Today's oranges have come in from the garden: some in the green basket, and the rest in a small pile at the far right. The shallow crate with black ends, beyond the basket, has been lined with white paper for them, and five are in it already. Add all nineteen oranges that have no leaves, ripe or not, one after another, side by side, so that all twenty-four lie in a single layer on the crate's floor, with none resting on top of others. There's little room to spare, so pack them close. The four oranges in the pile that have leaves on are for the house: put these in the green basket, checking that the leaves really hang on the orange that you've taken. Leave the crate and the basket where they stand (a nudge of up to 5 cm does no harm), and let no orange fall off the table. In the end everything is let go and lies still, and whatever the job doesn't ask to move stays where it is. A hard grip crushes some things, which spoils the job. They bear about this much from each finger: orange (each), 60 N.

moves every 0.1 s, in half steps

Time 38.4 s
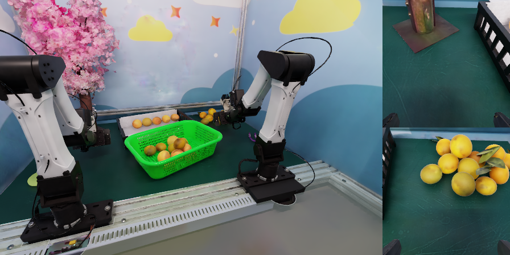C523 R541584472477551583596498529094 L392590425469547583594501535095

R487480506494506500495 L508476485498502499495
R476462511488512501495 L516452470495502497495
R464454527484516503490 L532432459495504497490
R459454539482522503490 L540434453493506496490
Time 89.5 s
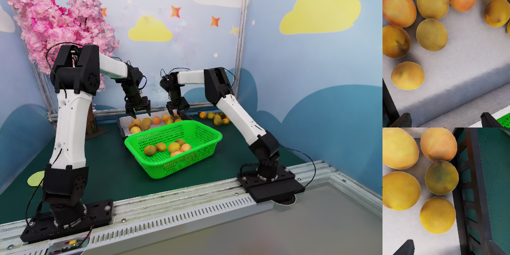C523 R483584491507587549592475530067 L439575457509590543598484512071

R592456486504546513500 L535484406477496494500
R597456497509552518500 L541484403477496494500
R600456515516556520500 L542484400477496492500
R599458517519558524500 L541490398475496493500
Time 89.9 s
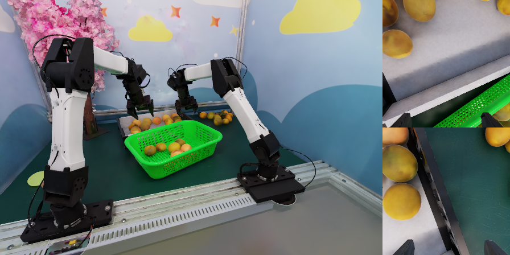C523 R497582489515587547597479508067 L446571445512592537597482513071

R594464516521558523500 L539492397473496493500
R594470514521558523500 L539496397473496493500
R590474516523556522500 L538498395473496493500
R590478516523554522500 L538500395471496494500
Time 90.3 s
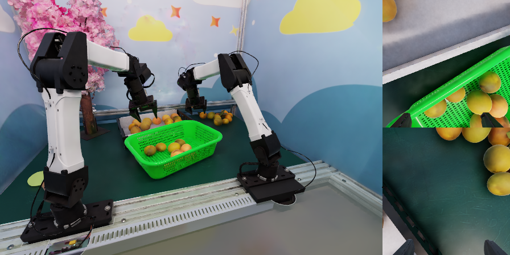C523 R511582490521586547597486481067 L453569433516594529597479515071

R585482515523550521500 L539500397473496493500
R579484515524546518500 L539502397474494495500
R570486513521540517500 L536508394472494496500
R565488510521534515500 L536508396474494495500
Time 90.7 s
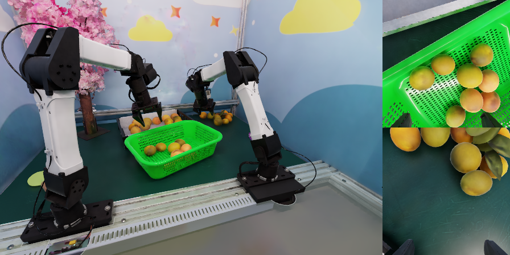C523 R523584491526584548592493461067 L460569420519596521596477516071

R559488510520530513500 L534514396474494497500
R554488507518526511500 L533518399474494497500
R546488509518522511500 L534522401476494497500
R540488507515518510500 L528526411477494498500
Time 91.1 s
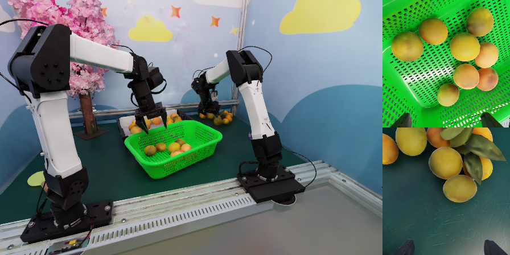C523 R530586492528583548587499451067 L467571406522597513595476518071

R531484506515514508500 L517520430481494499500
R524482503512510507500 L515518446485494500500
R520480503512508505500 L511518453487494500500
R520480503509508504500 L512518455490496501500
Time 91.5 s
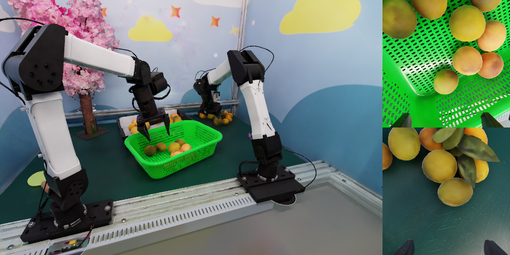C523 R532587492528582549586501448067 L470574398522597508595476521071

R521480502509508504500 L509516460490496501500
R521480500509508504500 L507514467492496500500
R520480498509508502500 L503510474492496500500
R518480499507508502500 L501508475492496502500
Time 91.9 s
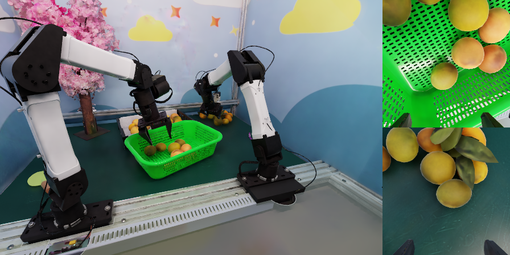C523 R532587492529582550585502447067 L472576395523597507594476522071

R518478499507506502500 L501510475492498502500
R518480499507506502500 L502512472492498502500
R518480499507506502500 L500512471492498502500
R515482500507506502500 L499510475492498502500
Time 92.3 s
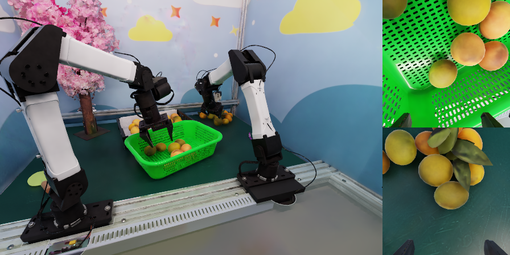C523 R533586492529582550584503446067 L473577393524597507594475522071

R512486499505504503500 L498506480492498502500
R510490499504504501500 L495504483492498502500
R510490499 L494504485493498504500
R504492501 L493504483493500504500
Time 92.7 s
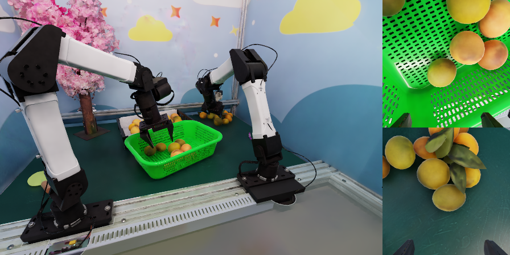C523 R534585492529581551584505445067 L474578393524597507594475523071

R502496499 L493504483493500504500
L493504483493500504500
L492504486493500504500
L493504490
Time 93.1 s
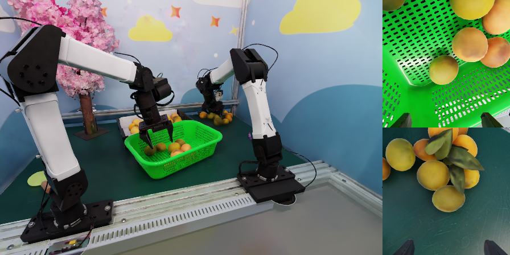C523 R535585492529580552583505445067 L473578391523597505594476523071

L496502493
hold
hold
hold
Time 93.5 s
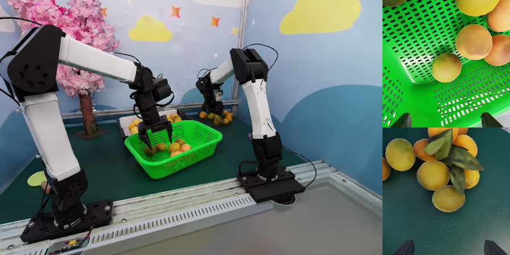C523 R535585492529580552583505445067 L473578390522597503594477524071

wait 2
R508526512501500496500 L507528504500496500500
R514550527502502491500 L514556506499490498500
R522568539501502489500 L519576509498488499500
R525584545498502486500 L523578514499486498500
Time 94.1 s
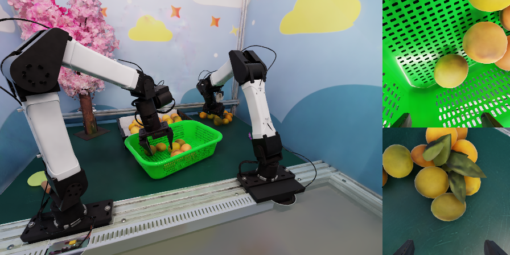C523 R537589495532579553582505443067 L473585389521598502594479527071

R526588547497500488500 L529578521501490498500
R525580549500498492500 L531578522505492496500
R518560549 L529568523505496496500
R513548546 L525560522505496496500
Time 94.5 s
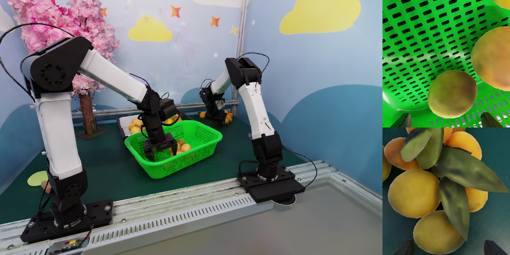C523 R542599501536578552581501442067 L477597389522598501593479530071

R507538538 L521542521505496496500
R505538530 L516532518505498496500
R500530523 L510524514
R497524518 L507518508
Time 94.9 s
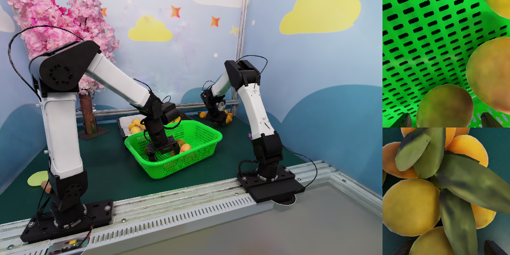C523 R543602503536577553582501442067 L479600391523597503592477531071

R494520514498496501495 L504516505502500501495
R493518512498496501495 L501514504501500502495
R493518510496496501490 L499514504501500502490
R495518506496496499490 L499514504501498502490
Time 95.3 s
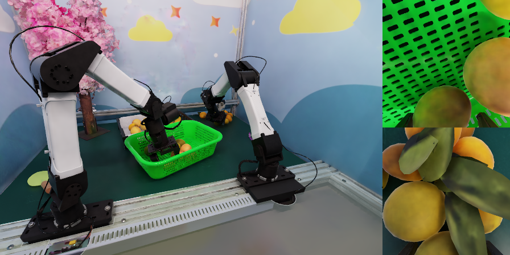C523 R543603505536577553582501443058 L479600391524597503592476530061

R496514501496498501490 L497512505501498502490
R498508499498498501490 L497506503501498502490
R496490493498500501490 L495484504501500502490
R493474490498500501490 L492466502500500500490
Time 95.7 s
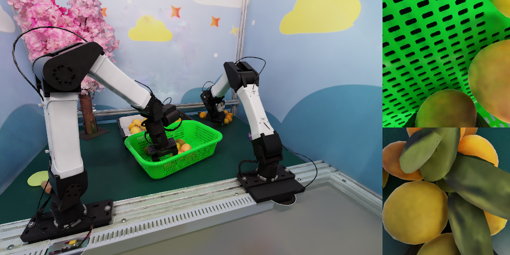C523 R543603505536577553582501443052 L479601391523597503592477531051

R489440482498500501490 L485434498502500499490
R487408477498500501495 L480400497502500499490
R477382469497488503495 L470378511506498498490
R463358465498478507495 L459372524506498500495
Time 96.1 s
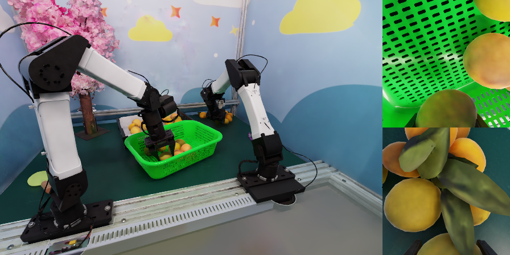C523 R543597502535580549583497445052 L476591392523597504592477533049

R443364460496468507505 L445396533504498505495
R430382458493462506500 L437418533501500510495
R420414454491458505500 L435430535501502512505
R418434449488454503500 L436434539501502512500
